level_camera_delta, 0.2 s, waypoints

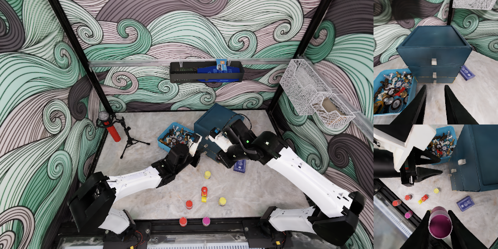R 133 613 356, -34 87 36, 73 0 69, 33. L 51 677 439, 59 35 73, 77 0 -63, 32. Camera 871, -1 76 65, 100 1 0

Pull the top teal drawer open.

R500500500500500500467 L523504534501500499499
